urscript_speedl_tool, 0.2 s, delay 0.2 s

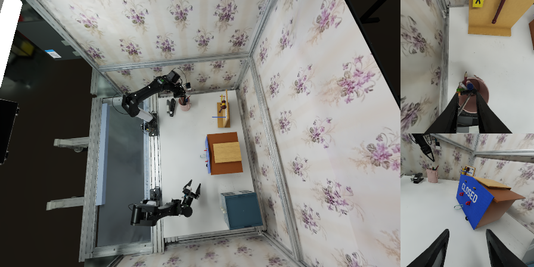R -38 1136 -32, 41 11 91, 90 -24 -37, 59. L -124 1090 616, 56 82 6, 10 0 -100, 28. Camera 1279, 0 96 27, 100 0 0

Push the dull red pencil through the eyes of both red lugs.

speedl(in_tool([0.000, 0.000, 0.000, 0.00, 0.00, 0.00]), a=5) # right
rq_move(84) # right
speedl(in_tool([0.001, -0.002, 0.000, 0.00, 0.00, 0.00]), a=5) # left
rq_move(175) # left
